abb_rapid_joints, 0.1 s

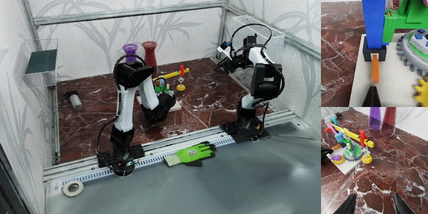R joints -24 49 46 -52 -52 -49, 235 -267 221, 64 58 -50, 67 -74 0, 52. L joints -62 101 26 28 -56 -40, 262 95 28, 90 4 -43, 2 -100 -3, 0. Camera -805 397 861, 76 -26 -60, -32 -95 0
T_ROB_R: MoveAbsJ [-24.0,49.4,46.1,-51.6,-52.0,-49.1], vmax, fine, tool0;
T_ROB_R: g_MoveTo 51.5;
T_ROB_L: MoveAbsJ [-62.5,101.3,26.2,27.9,-55.8,-39.7], vmax, fine, tool0;
T_ROB_L: g_MoveTo 0.0;

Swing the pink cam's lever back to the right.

T_ROB_R: g_MoveTo 52.2;
T_ROB_L: MoveAbsJ [-66.8,91.6,26.2,16.4,-57.8,-48.1], vmax, fine, tool0;
